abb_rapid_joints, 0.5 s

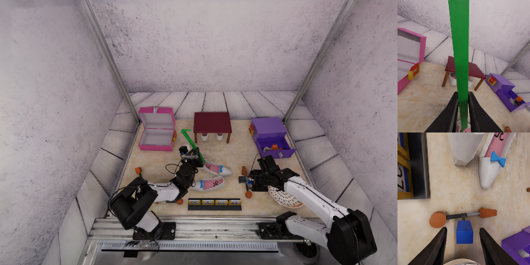R joints 21 63 37 -41 -11 -70, 215 -189 79, 29 31 -90, 95 -1 30, 55. L joints -43 85 25 60 -30 -25, 346 102 197, 98 -22 0, -20 -89 40, 13. Camera -139 71 902, 65 2 -76, 0 -100 -2
T_ROB_R: MoveAbsJ [21.2,63.1,36.8,-41.1,-11.2,-69.8], vmax, fine, tool0;
T_ROB_R: g_MoveTo 55.3;
T_ROB_L: MoveAbsJ [-42.5,85.5,24.8,59.9,-30.2,-24.6], vmax, fine, tool0;
T_ROB_L: g_MoveTo 13.3;

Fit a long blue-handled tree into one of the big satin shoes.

T_ROB_R: MoveAbsJ [21.7,65.1,36.2,-39.5,-10.9,-69.3], vmax, fine, tool0;
T_ROB_R: g_MoveTo 55.7;
T_ROB_L: g_MoveTo 0.0;
